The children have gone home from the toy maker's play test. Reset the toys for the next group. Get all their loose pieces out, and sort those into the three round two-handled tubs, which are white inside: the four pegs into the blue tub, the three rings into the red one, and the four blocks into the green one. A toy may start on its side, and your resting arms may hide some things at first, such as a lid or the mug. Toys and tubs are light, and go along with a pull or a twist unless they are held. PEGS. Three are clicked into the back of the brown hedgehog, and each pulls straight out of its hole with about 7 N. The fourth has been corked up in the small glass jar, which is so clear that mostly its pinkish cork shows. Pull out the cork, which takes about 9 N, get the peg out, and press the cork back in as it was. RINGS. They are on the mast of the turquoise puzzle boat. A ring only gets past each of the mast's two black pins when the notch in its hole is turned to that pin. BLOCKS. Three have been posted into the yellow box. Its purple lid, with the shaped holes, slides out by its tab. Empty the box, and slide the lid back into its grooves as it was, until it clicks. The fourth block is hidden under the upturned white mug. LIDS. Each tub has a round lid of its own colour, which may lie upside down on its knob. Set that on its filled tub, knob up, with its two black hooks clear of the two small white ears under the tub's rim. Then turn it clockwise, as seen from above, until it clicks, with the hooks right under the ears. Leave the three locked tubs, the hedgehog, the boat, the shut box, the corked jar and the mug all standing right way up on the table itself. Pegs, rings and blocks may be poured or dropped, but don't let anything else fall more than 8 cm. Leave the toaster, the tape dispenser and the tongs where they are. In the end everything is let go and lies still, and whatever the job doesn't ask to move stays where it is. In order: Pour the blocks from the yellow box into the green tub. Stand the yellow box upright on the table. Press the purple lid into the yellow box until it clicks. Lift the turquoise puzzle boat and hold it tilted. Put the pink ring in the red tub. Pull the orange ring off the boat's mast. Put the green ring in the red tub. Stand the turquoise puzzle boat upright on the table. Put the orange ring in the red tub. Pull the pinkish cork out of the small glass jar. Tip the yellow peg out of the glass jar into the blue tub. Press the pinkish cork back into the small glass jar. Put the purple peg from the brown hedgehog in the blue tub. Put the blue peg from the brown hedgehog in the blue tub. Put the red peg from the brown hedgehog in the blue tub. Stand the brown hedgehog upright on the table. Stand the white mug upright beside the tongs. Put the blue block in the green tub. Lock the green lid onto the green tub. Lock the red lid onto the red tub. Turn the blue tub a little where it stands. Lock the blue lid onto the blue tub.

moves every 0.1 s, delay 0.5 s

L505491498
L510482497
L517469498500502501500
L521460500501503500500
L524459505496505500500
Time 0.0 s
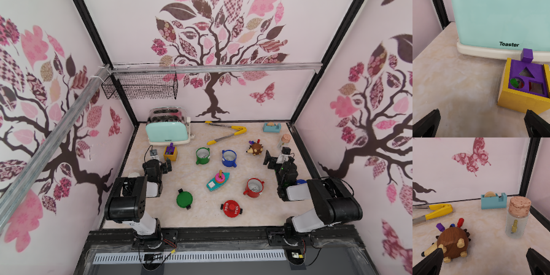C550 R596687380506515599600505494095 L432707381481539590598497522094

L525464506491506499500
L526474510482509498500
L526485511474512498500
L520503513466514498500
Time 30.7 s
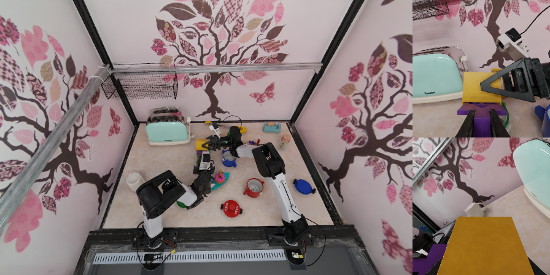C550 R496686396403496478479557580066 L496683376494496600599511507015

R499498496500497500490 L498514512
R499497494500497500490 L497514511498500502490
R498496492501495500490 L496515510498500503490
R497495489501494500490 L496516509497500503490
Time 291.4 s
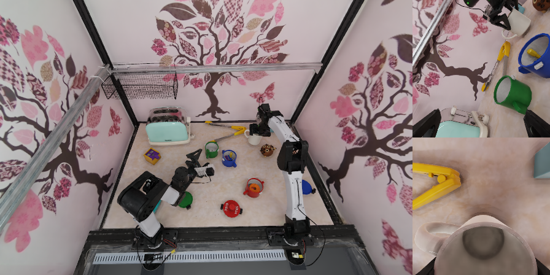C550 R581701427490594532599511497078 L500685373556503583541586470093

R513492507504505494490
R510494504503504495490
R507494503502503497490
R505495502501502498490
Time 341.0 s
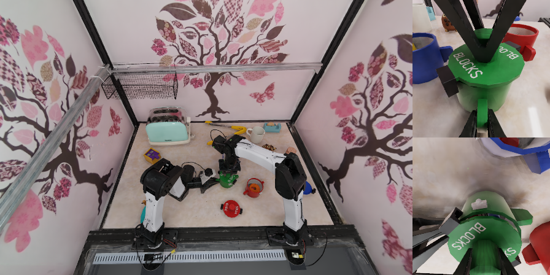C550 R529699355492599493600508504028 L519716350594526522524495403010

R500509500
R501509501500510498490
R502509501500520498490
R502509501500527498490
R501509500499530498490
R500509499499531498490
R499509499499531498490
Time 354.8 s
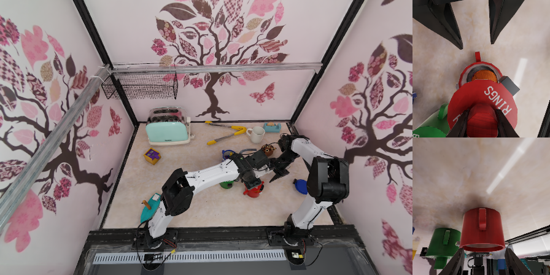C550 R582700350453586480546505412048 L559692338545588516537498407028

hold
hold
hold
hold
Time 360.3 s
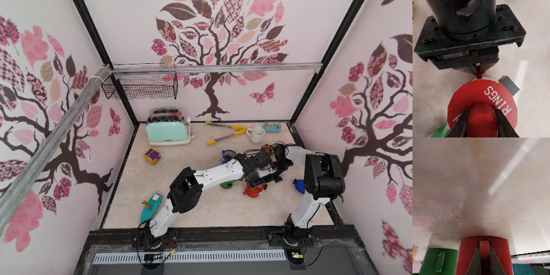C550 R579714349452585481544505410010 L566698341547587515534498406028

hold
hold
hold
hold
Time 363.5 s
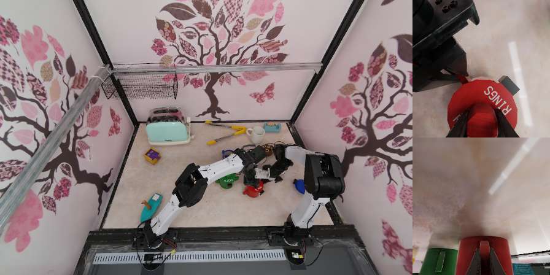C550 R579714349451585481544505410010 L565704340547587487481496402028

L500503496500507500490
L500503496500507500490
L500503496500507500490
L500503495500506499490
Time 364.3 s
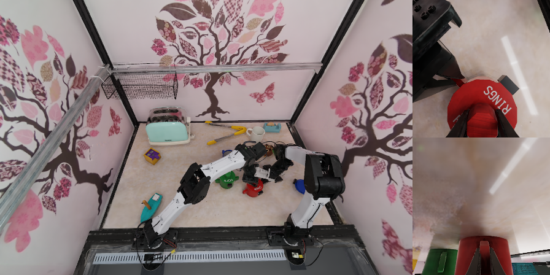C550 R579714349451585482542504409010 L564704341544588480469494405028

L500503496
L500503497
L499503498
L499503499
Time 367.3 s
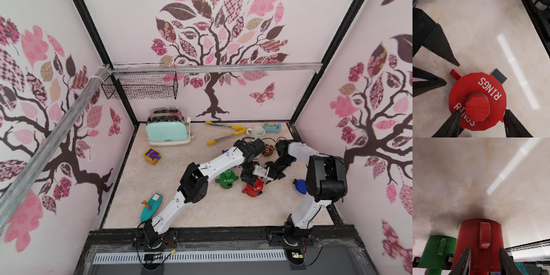C550 R580706349452586480549506413034 L561699340542588476462493408047

R501493505500505499500 L499482508502497497500
R501495503500504500500 L499485506502497497500
R500498501 L499487503501498498500
L500490500
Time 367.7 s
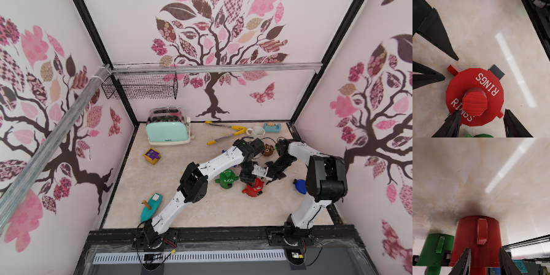C550 R580706348452585479549505413034 L560699340541588476462492408047

L501493499
L501496499
L500497499
L500498499
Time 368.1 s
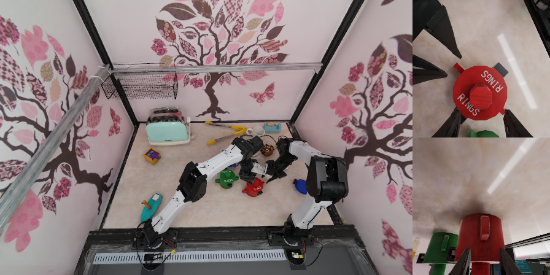C550 R581704350452586481545505411034 L560697342543587478465494407047

hold
hold
hold
hold
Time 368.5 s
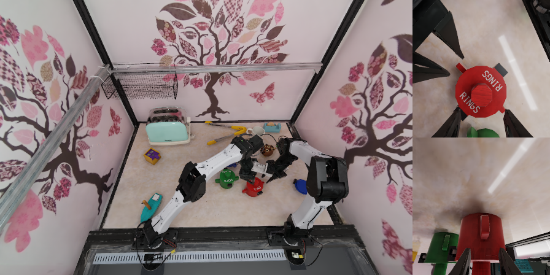C550 R581704350452586481544505411034 L560695342544587478465494406047

R500494505503491499500 L493494495499503498500
R499487509507484497500 L485486491498505497500
R497479515510475496500 L471478485496507494500
R494478515510469495500 L462471483495509490500
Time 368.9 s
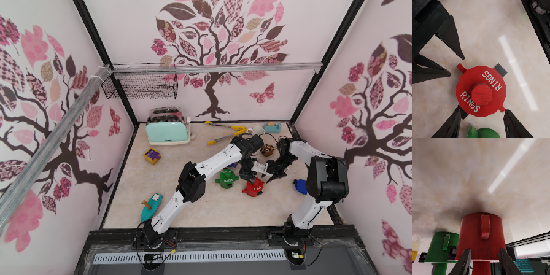C550 R581704350452586481544505411034 L560694342544587479465495406047

R490479516510463493500 L450475480495509488500
R489482516511459492500 L446479479495510486500
R484484519513453491500 L450491480496509486500
R480486522515448490500 L457499483496508487500
R473493525517444489500 L471507488497506490500
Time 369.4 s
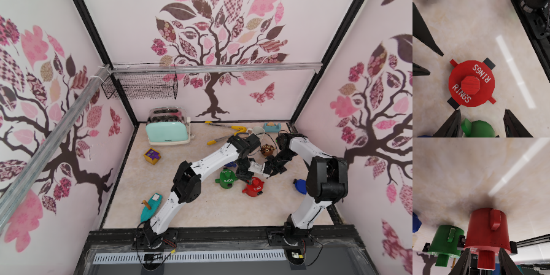C550 R579696356456588484559515420034 L551689338545586475462492408047

R468499526519441488500 L481511492497505493500
R462510524520441488500 L493509495498504494500
R457517525521442488500 L499506497498503495500
R458525524520450491500 L503504498498502496500
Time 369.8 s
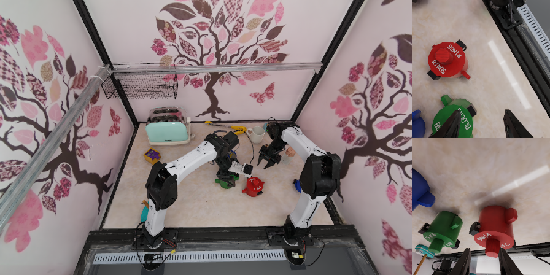C550 R571687365469594484587521455034 L532682332552580469458493410047

R460528525519458493500 L503503498498502497500
R470526522516471496500 L502503498498502498500
R478525517512480497500 L501504498498502498500
R487520514508488497500 L501504498498501498500
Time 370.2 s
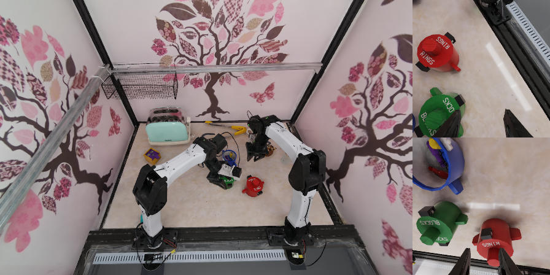C550 R556686369485598489598516514034 L526684330554577468455494411047

R492515513506493498500 L501504499
R496512511504496498500 L501503499
R497512508503497498500 L501501500
R498512506502497498500
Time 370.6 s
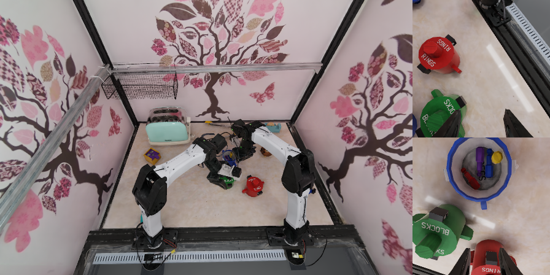C550 R544691372491600499587509549034 L527684330555576467454495411047

R498512506502498498500
R498510504
R498507503
R498502501
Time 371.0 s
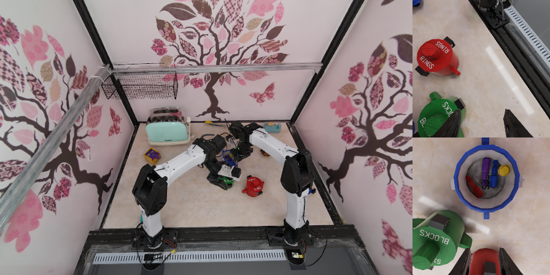C550 R543692373491600502585507553034 L527684329557575466454495411047

hold
hold
hold
hold
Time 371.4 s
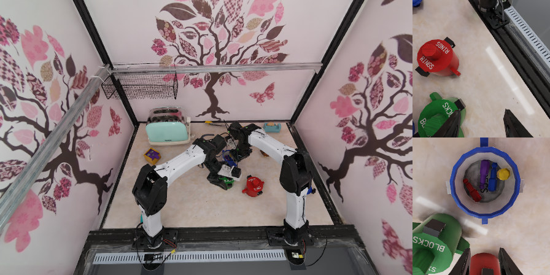C550 R543695375492600503584505554034 L527684329557575466454495411047

R500510499
R500520500500499501500
R500530501
R498533504
R496530508
R495528509502499502500
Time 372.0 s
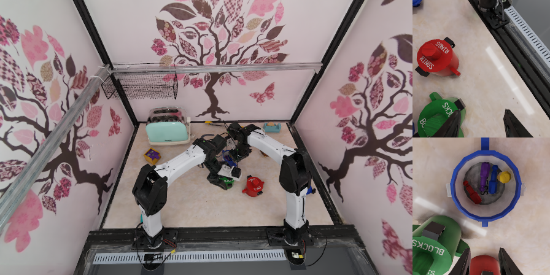C550 R542696375493600504584504554034 L527684329557575466454495411047

R495522508502500502500
R496518507502500502500
R497511505
R498505504
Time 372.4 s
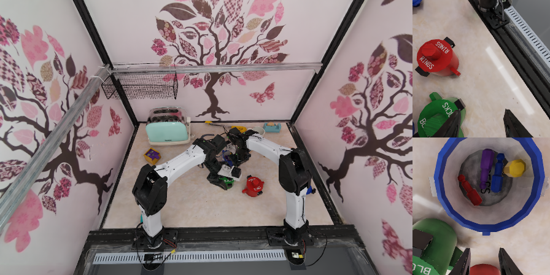C550 R543706373494600502583504555034 L527684329557575466454495411047

R498502503
R499501502
hold
hold
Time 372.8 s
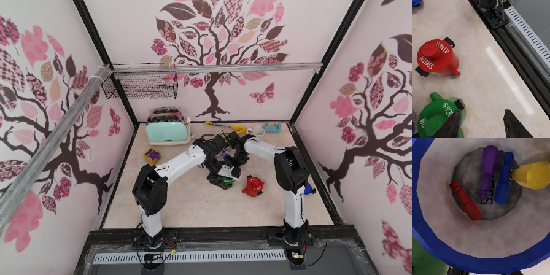C550 R543713375493600503583504556034 L527684329557575466454495411047

hold
hold
R500501500499500501466
R501501500500500500466
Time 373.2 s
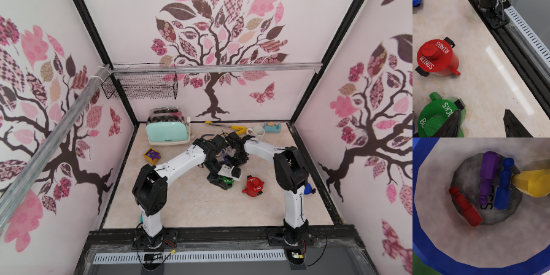C550 R542713375492600504583504556034 L527684329557575466454495411047

R500501500500500500486
R500500500499500500491
R501500500499500500491
R500500500499500500491
hold
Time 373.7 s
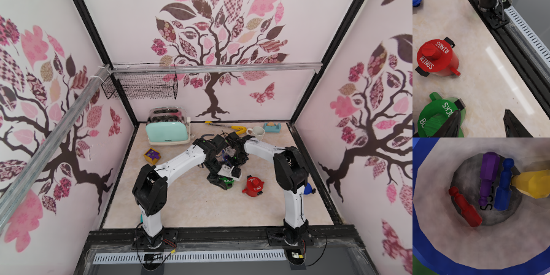C550 R542713376492600504583504556010 L527684329557575466454495411047

hold
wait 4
R500490499
R500480499
R501469502500492500491
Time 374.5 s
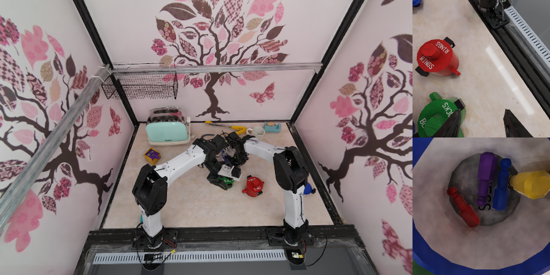C550 R542713376492600504583504556010 L527684329557575466454495411047

R501459507502485501491
R503462518503471501491
R507470524503459501491
R512485528502455500491
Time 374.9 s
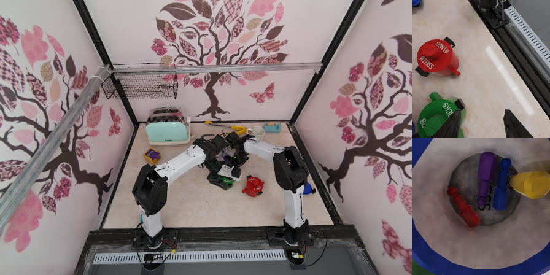C550 R542713375493600502583505556010 L527684329557575466454495411047

R515497527501455500491
R512508520501465500491
R508513516501474501491
R502511510502484502491
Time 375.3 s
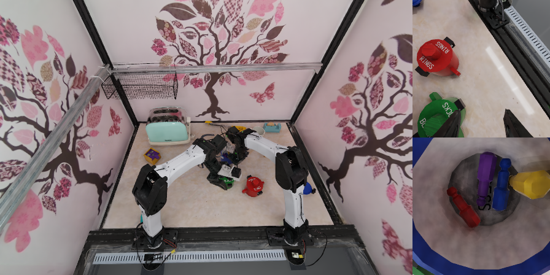C550 R541703379492600501568505573010 L527684329557575466454495411047

R497509509504491503491
R496505509505496504491
R496505507505498503491
R497504506504500503491
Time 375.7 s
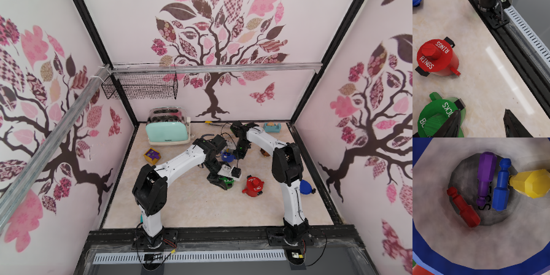C550 R546708385495600495538507592010 L527684329556575466454495411047

R498504506504500503491
R499503504503501502491
R500502502
R500501501502501500525
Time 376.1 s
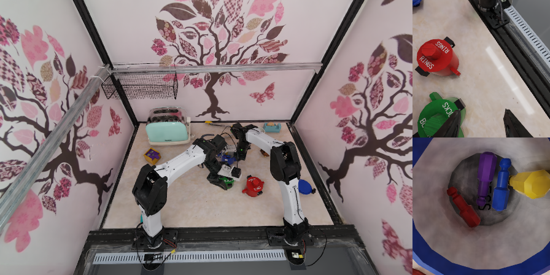C550 R546712386494600494531507595010 L527684329556575466454495411047

R501500501502501500525
R501500501502501500520
R501499502
R500497502
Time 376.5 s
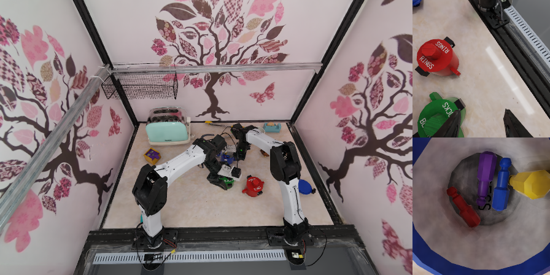C550 R545713387492600496530506595010 L527684329556575466454495411047

R500495502
R501495502
R501495501
R501495501
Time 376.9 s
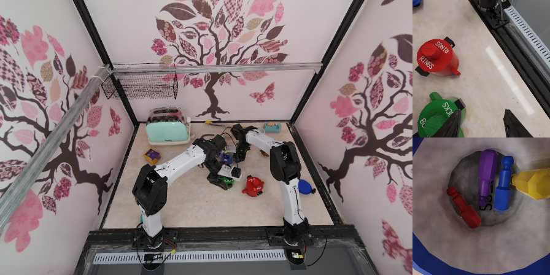C550 R546714386492600496530507595034 L527684329556575466454495411047

R500494501
R500494501
R499494501
R499494501
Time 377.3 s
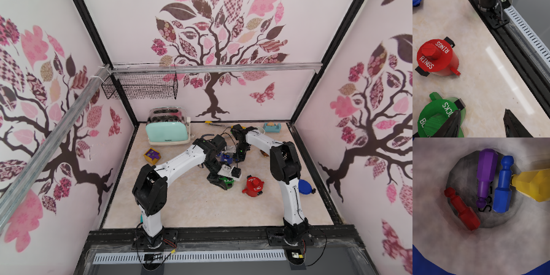C550 R546715387492600496530506595034 L527684329556575466454495411047

R500496501
R500497500
hold
hold
hold
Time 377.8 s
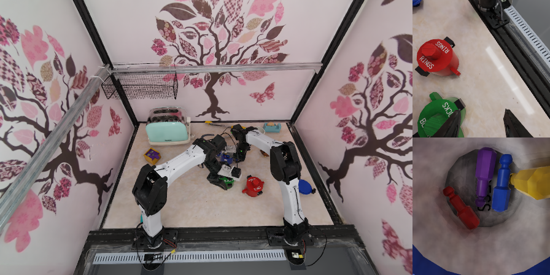C550 R546714387492600497531505595034 L527684329556575466454495411047

hold
R501491500
R501481499
R502470499
R502462500
R504460499500500500506
R507462497499500499506
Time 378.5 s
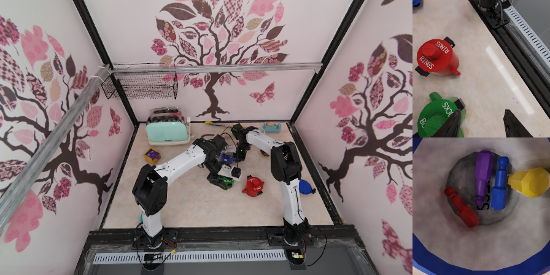C550 R546713387492600497531505595034 L527684329556575466454494411047

R520467492497501495507
R533470489496503492500
R551476483495505488506
R564480480495506485505
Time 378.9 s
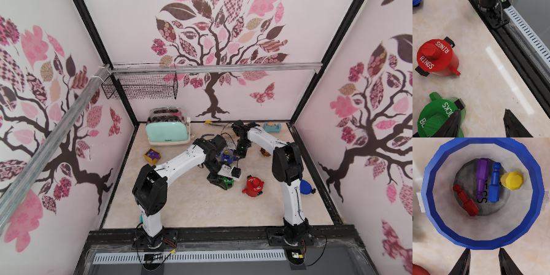C550 R545703388491600499531503595036 L527684329556575466454494411047

R570488475494506483507
R572497470492505482505
R570505467490504482506
R568509466490504483500
